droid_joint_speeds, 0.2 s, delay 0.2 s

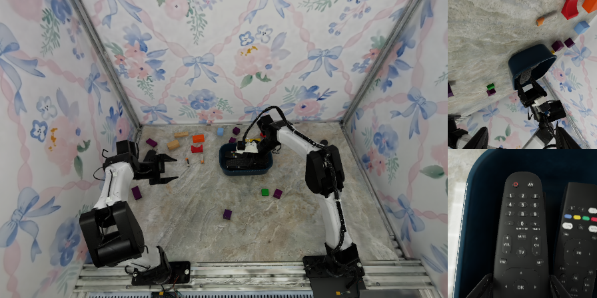R joints 21 134 115 -60 -31 -68, 429 -49 65, -4 54 -84, 100 3 -3, 45. L joints 16 87 66 -53 51 -74, 332 264 177, 38 -70 -60, 87 6 48, 62. Camera -118 68 882, 61 0 -80, -3 -100 -2

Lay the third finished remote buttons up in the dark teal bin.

[0.00, 0.00, -0.03, 0.05, 0.03, 0.00, 0.38, 0.00, 0.00, 0.00, 0.00, 0.00, 0.00, 0.36]
